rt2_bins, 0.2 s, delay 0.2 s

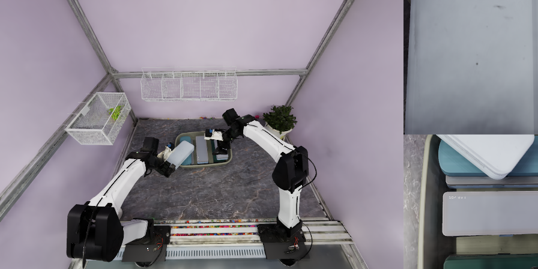R 384 -11 162, 1 61 -80, 100 3 3, 89. L 296 244 112, 35 -23 -91, -58 -82 -2, 88. Camera -53 57 795, 63 0 -77, -1 -100 -1

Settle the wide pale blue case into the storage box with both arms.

0 128 128 128 127 128 128 1 135 124 128 128 128 98 121
